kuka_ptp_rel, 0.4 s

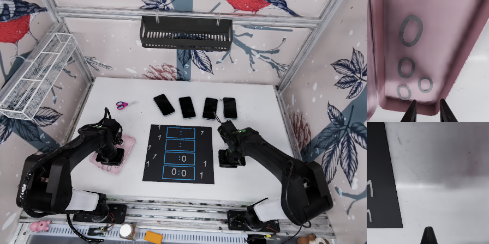R joints 25 83 52 -58 1 24, 207 -208 66, -1 0 -100, 1 -100 0, 0. L joints -5 80 43 -54 0 -4, 199 286 39, -5 1 -100, -2 -100 -1, 27. Camera -113 -13 872, 55 1 -83, 5 -100 2

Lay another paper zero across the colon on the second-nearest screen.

L: PTP_REL {A1 -0.41, A2 -0.20, A3 0.16, A4 -0.03, A5 -0.22, A6 -0.38}
L: GRIP(27.2)
